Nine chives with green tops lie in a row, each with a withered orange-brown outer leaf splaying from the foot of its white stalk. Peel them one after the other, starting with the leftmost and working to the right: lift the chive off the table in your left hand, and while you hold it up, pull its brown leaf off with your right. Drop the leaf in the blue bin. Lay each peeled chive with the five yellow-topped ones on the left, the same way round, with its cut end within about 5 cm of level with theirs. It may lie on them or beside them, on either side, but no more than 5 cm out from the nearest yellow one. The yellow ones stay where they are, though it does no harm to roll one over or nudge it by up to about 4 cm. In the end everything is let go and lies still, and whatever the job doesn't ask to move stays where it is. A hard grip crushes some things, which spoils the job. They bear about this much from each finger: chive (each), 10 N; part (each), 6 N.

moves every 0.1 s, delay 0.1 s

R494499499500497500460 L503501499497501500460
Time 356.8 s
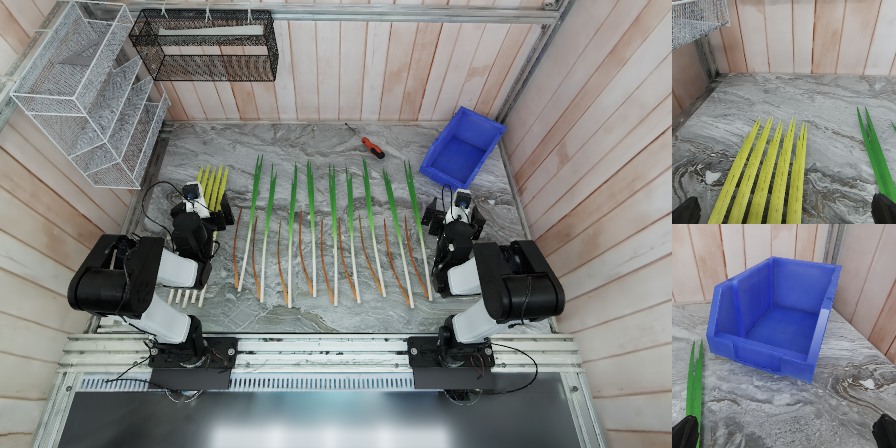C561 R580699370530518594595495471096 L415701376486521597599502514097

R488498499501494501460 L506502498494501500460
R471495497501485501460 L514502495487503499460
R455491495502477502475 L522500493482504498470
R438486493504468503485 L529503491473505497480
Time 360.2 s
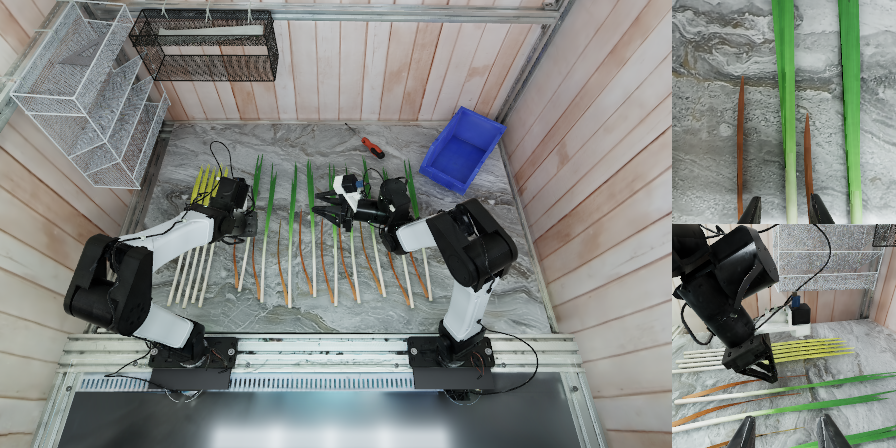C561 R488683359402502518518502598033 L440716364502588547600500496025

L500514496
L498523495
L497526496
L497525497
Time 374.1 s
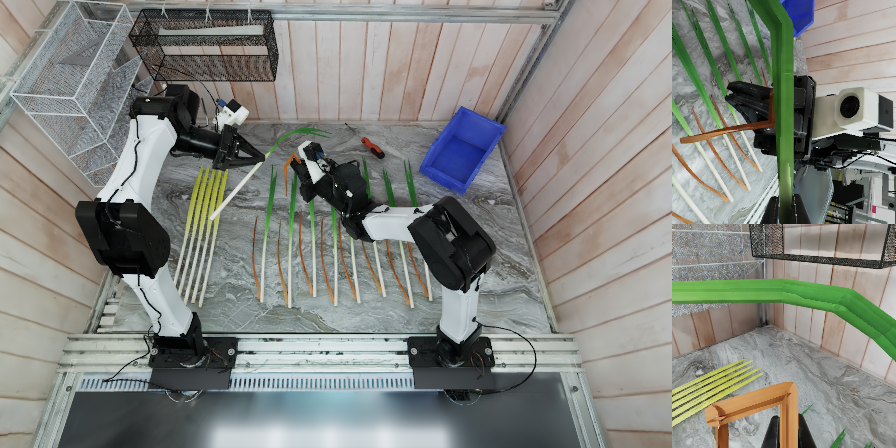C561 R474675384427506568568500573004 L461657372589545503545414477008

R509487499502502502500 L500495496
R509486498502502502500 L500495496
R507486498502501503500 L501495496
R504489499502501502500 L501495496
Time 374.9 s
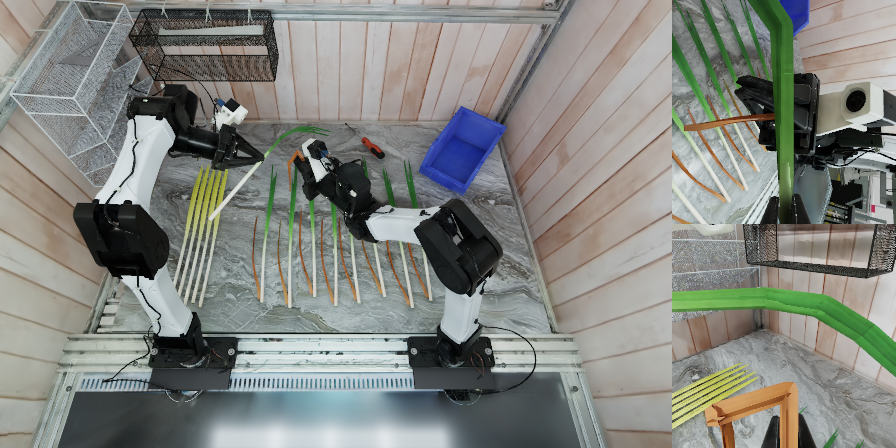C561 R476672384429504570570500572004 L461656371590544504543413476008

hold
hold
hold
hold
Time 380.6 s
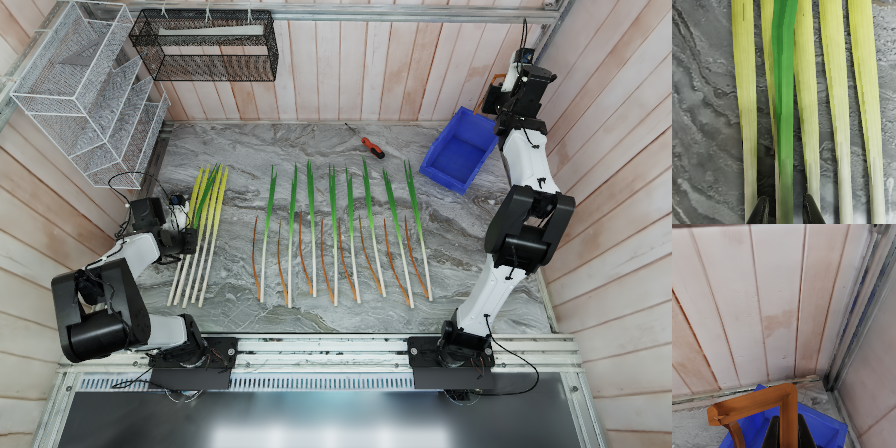C561 R606658429517537591598500482004 L402721354501588548600500498021

R500578499473504505500 L502493499
R500584496470506506500 L502487499
R496576490471506505500 L509469500
R491566485473505505500 L517454501
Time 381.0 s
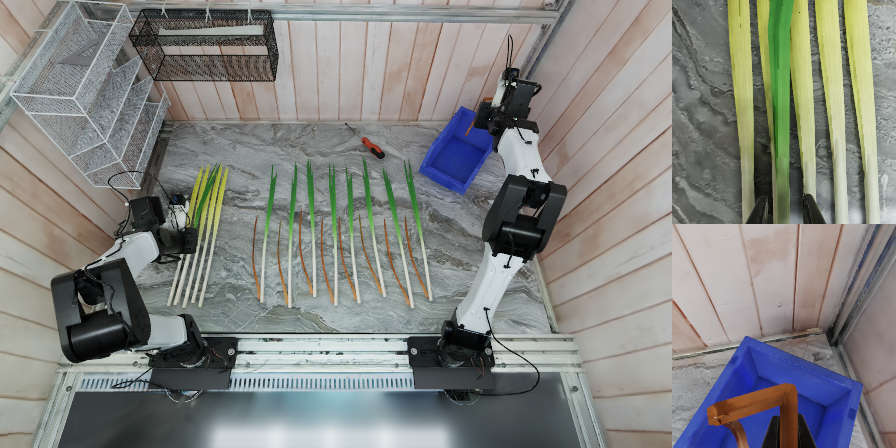C561 R607682430517561578598501478004 L402718353502588547600499498021

R484543477479504504500 L542458500501499501507
R481525471484503503500 L562472497499496501508
R483511473489503502500 L574495491496494500500
R486504475492502501500 L569505492496489500500
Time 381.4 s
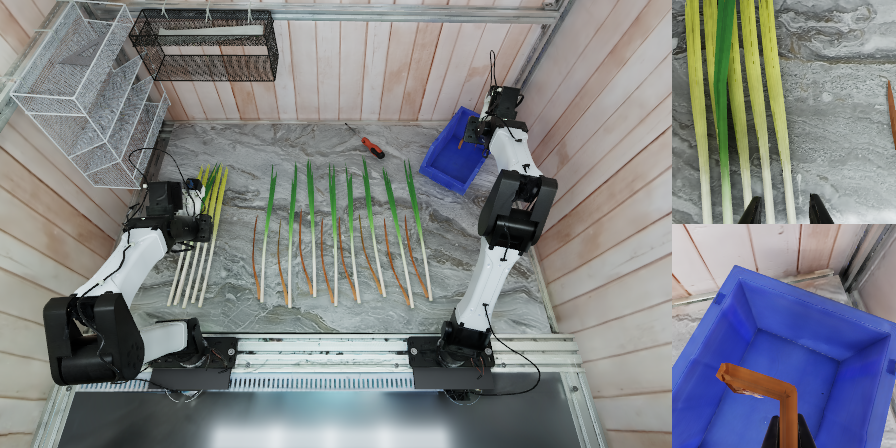C561 R602695424515574565597500477004 L424707355507587549599499488028

R492493482496502500528 L561510497498485501500
R495486487499502500528 L558513503500484502500
R495479488502501500515 L542521506502484502500
R494477486504499500500 L529525509505485501500
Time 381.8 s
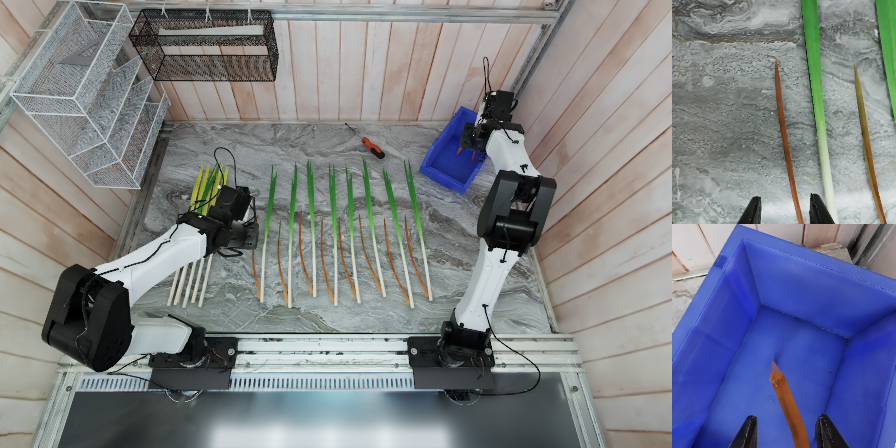C561 R601695422515576563597500477031 L449713351505590543599500489028

R490461480509493499500 L512520510506487500500
R487445478516487499500 L505516510506490500500
R473435473522479500500 L499509506505493501500
R461433469526474502500 L495506502504495502500
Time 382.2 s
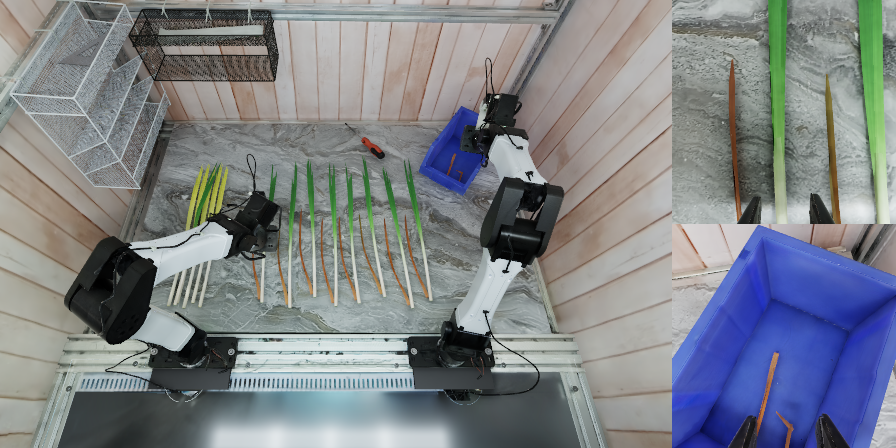C561 R597687414509571570599502485031 L454718354503589546600498497028

R444449466525469505500 L493505500503496503500
R431465465523466507500 L492505498502496503500
R424480464520465508500 L492505498501497503500
R419487463519465509500 L491506497501497503500
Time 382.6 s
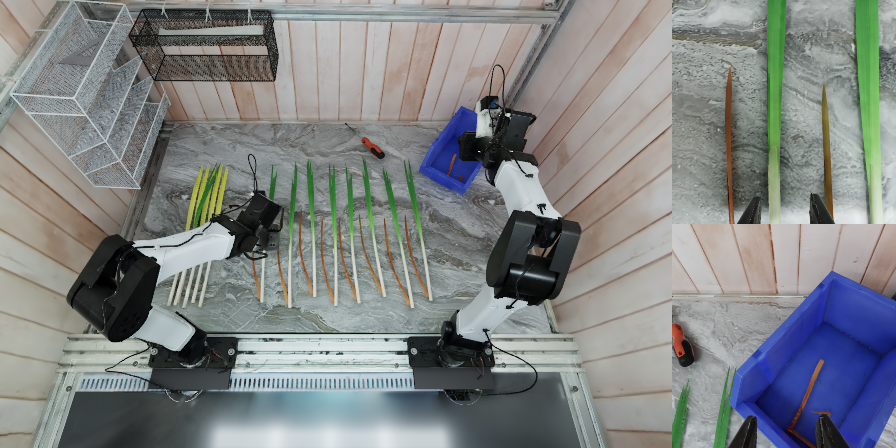C561 R582677402484555582599508514031 L454718355502588548600498499028

R415488462518464509500 L493505497500498503500
R415487460519465510500 L495502498
R417487459519465510500 L498500501
R418490457518466511500
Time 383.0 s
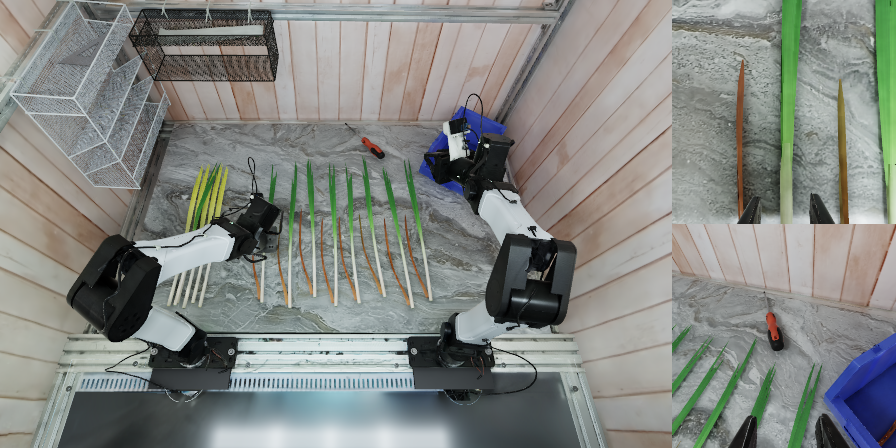C561 R556679391452541578587514547031 L452719354499588548600500501028

R419491457518466511500
R420492455517467511500
R422492454517468512500
R423493454516468512500
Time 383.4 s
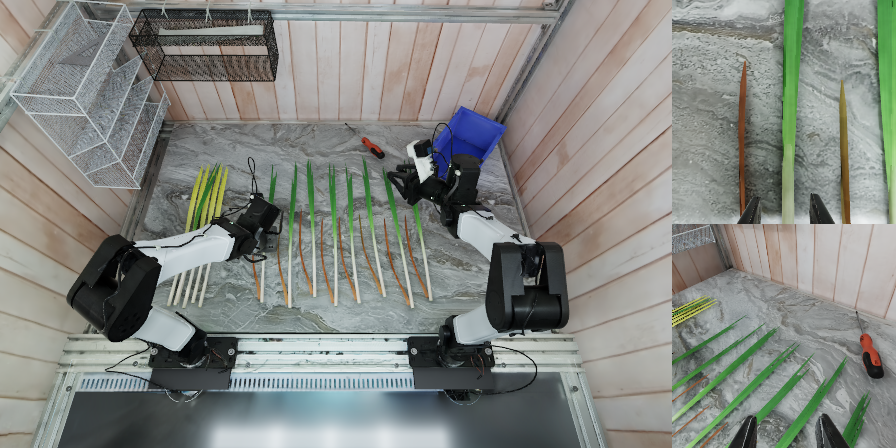C561 R530680378425525561565512575031 L452719354499588548600501501028

R427498456514469512500
R429502456513470511500
R440501460511474510500
R449499464510478509500
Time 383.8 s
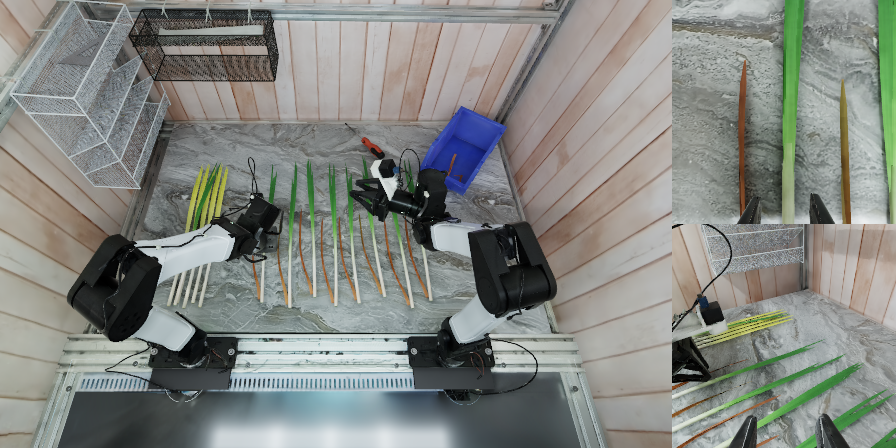C561 R506683366407511536537507593031 L452719354499588548600501501028

R466496473508485508500
R477496480506489506500
R488496488503494504500
R494498492501497502500
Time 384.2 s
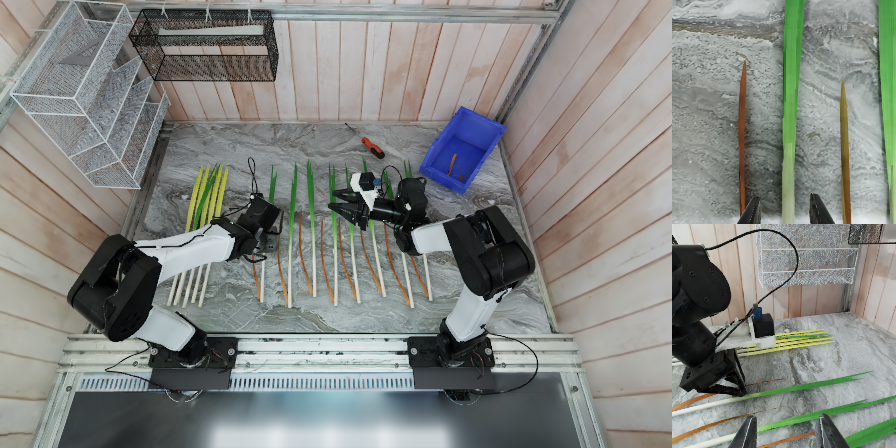C561 R497682361403503524524501597031 L452719354499588548600501501028

R497500495
R497503495
R497504495497498500500
R497504495497498500500
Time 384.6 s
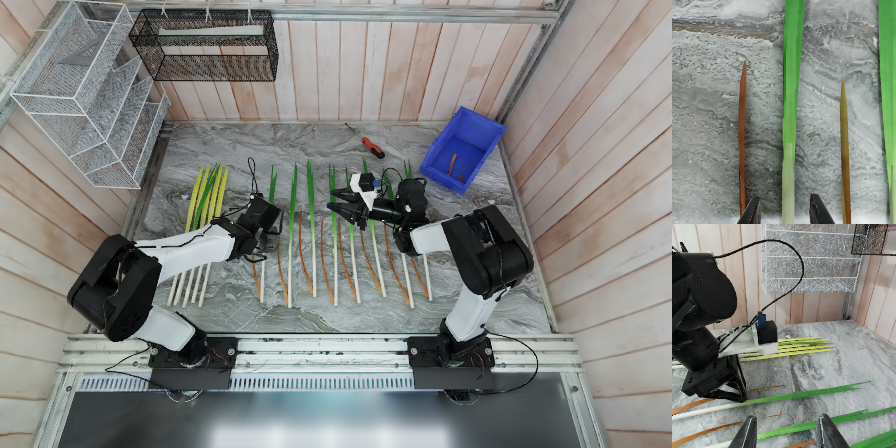C561 R497681360403501524524499597031 L452719354499588548600501501028

R498505496497499500500
R499504497
R500504498
R500503499
